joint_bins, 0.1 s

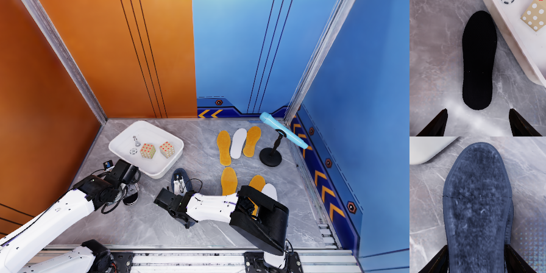R joints 66 109 64 -21 27 47, 235 40 33, 57 14 -81, 23 -97 -1, 61. L joints -26 65 46 -52 -25 -52, 236 265 118, 44 27 -86, 51 -86 0, 76. Camera -61 -64 788, 65 0 -76, 0 -100 -1

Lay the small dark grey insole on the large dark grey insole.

128 128 128 128 128 128 56 128 128 128 128 128 128 212
